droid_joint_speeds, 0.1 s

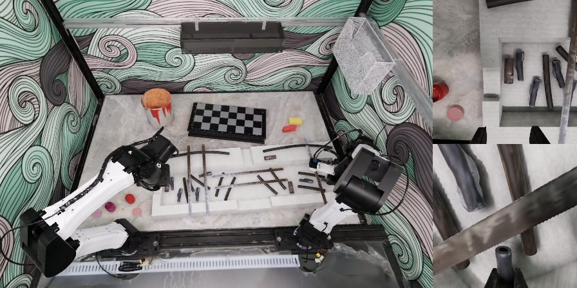R joints -39 93 51 -48 -4 -101, 211 -456 35, 6 5 -100, 89 -46 3, 12. L joints -38 65 55 -69 -11 -40, 183 198 156, 28 1 -96, 5 -100 0, 36. Camera -180 21 918, 55 -3 -83, -4 -100 1

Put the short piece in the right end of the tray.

[0.02, -0.01, -0.02, 0.00, 0.03, 0.02, 1.00, 0.00, 0.00, 0.00, 0.00, 0.00, 0.00, 0.61]
